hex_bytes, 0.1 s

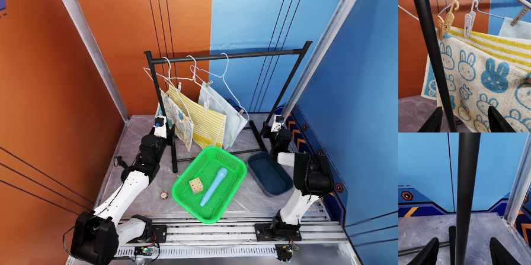R 407 693 647, 7 8 99, 100 0 -7, 59. L -148 566 517, 19 3 98, 98 4 -19, 54. Camera 877, 0 77 64, 100 0 0

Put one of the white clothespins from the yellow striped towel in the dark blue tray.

8007FB7FF8008008005CC8B682D8017B98128067A5
